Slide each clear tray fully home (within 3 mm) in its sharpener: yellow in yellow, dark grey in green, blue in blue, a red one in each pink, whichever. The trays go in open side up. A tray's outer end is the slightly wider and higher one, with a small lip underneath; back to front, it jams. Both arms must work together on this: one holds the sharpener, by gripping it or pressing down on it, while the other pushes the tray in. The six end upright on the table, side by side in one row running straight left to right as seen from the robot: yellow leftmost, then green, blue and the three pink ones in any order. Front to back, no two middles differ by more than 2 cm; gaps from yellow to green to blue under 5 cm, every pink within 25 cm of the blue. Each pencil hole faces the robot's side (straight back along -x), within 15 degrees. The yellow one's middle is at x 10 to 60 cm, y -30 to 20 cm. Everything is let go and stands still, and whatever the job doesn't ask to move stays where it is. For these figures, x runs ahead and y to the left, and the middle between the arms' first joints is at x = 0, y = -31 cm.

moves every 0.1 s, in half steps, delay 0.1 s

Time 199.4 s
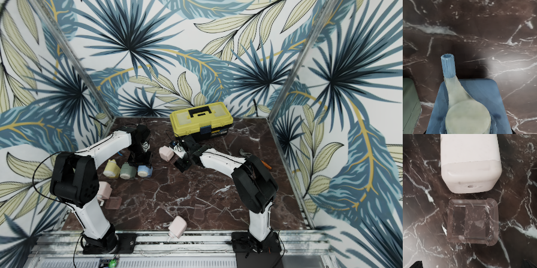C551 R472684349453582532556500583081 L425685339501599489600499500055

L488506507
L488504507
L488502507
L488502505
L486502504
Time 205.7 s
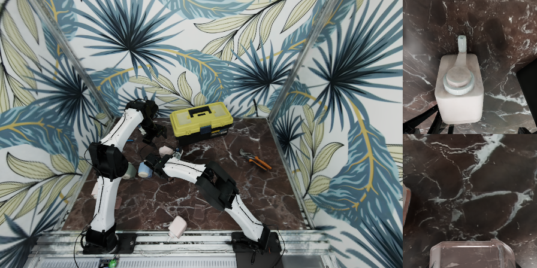C551 R467695345517584552593503464058 L445672369527596492550493586078

R525496485503530490490
R520496489503522490490
R519494493503514488490
R518494495505508489490
R520498496503502488490
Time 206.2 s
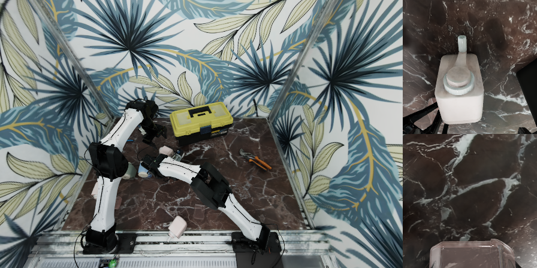C551 R467696343525584548586503450058 L445672369527596492550493586078

R520502496503500488490
R522506496503500488490
R522512496503500488490
R520512496501500488490
R521510494499500489490
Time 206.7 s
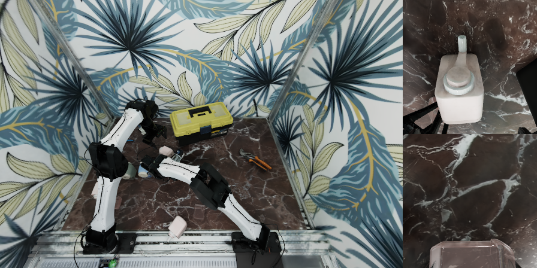C551 R467696344526583550586504449058 L445672369527596492550493586078

R519510493499500489490
R519510493499500489490
R521510494499500489490
R519510493499500489490
R519510493498500491490
R515508492496500493490
R515508492496500493490
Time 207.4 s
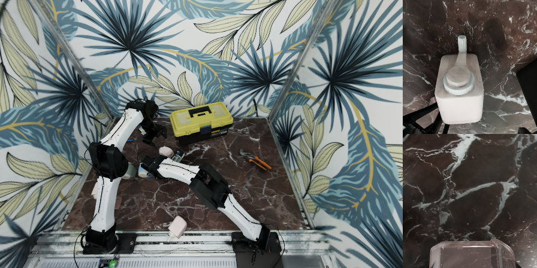C551 R467697344527581551586503449058 L445672369527596492550493586078

R513508491495500494490
R511508493495500496490
R511508493495500496490
R511508493493500496490
R511508493493500496490
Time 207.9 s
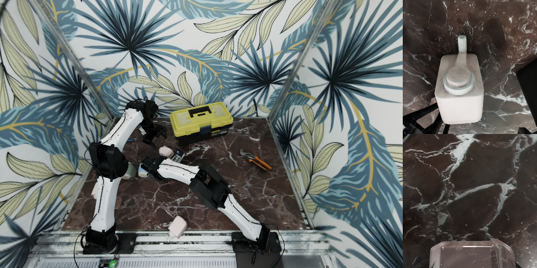C551 R468697344528581552586503449058 L445672369527596492550493586078

R511508493493500496519 L509524498
R511506493493500496519 L518546497498498501500
R497494489487492500517 L521564492498496501500
R480472490488484507500 L529560494500498500500
R462450493485472516500 L528548498
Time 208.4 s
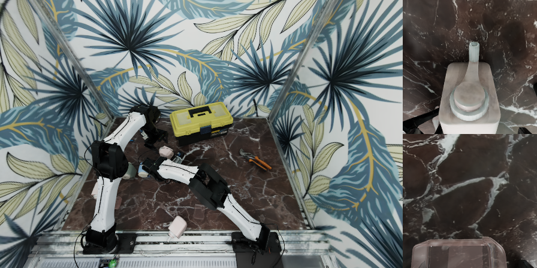C551 R470699342531582549587498450075 L445681365525596485550500587078

R453438490479460523500 L524530503507498498500
R452426494479456527500 L519516506509498498500
R453416505486456531500 L515506505507498498500
R458408517496456536500 L511494505507498498500
R465408525501456538500 L509486505507498498500
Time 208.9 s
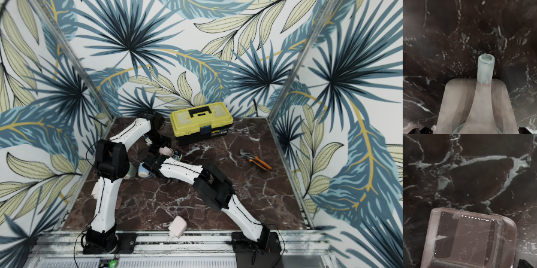C551 R466697338517591539595496469075 L448690363525595483550502586078

R471410529506456537500 L507484504506498500500
R468410532510456538500 L508484502
R468410532513454539500 L508484502
R470410531516454538500 L508484502
R474410530520454539500 L505488504504500499460
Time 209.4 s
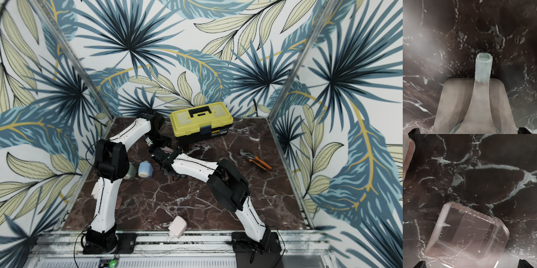C551 R469692338498594534599505491075 L448690363525596484550501587078

R476408532524454538500 L503494503502500499460
R480408532528454540500 L499502502500500500460
R480406532532456539500 L500502500500500500460
R480408532534456539500 L500502500500500500460
R478408533539456539500 L500502500500500500460
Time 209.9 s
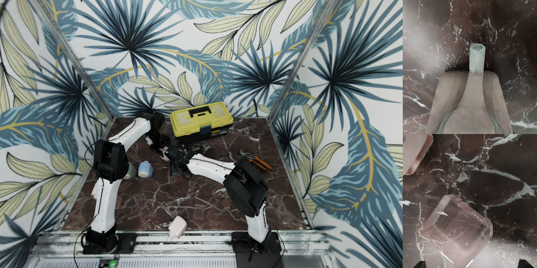C551 R473689338479592532597517514075 L449688364525596486550499587053

R476410532541456537500 L500480494
R476412532543458538500 L498460487498500499490
R472412531547458537500 L495436467501500498490
R471414533549458538500 L493418452505500497490
R469414533552460536500 L490450441502500499490
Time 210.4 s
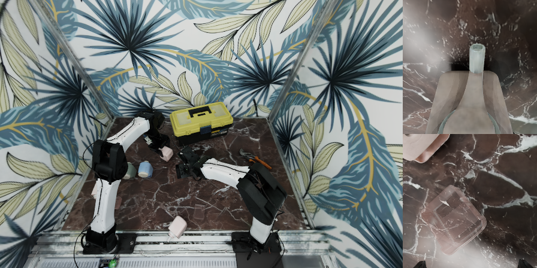C551 R478688337463586534590524537075 L448685362525596487550499587053

R469414535554460535500 L490496441498500501490
R469414535556462535500 L494534465
R469414535559462534500 L499548489
R466416536561464535500 L503534509
R464416535561464533500 L505528512
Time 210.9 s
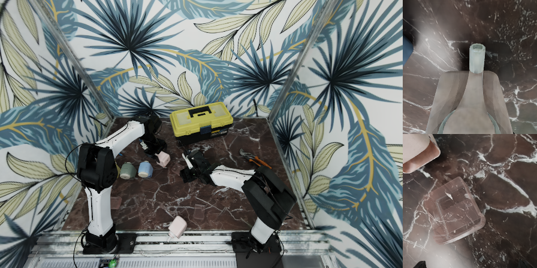C551 R480690336449577537578524558075 L447683352525596485550500587053

R463418535563466533500 L504526507
R461418534565466534500 L503526503
R461428532566468532500 L501526502
R461436532566468530500 L501528502
R463454527563470527500 L502530501
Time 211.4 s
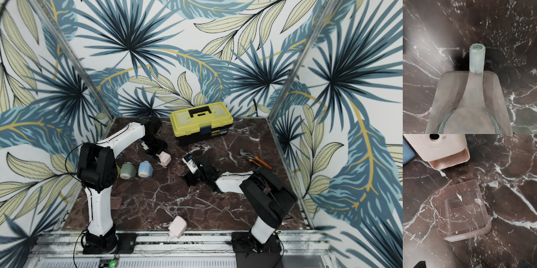C551 R480692336436565541564516575075 L447685353526596488549498587053

R466460523559474526500 L502528501
R467446526551480526500 L500526500
R469438526543486523500 L500522500
R471440527534490520500 L500520500
R477450522528492517500 L500520500
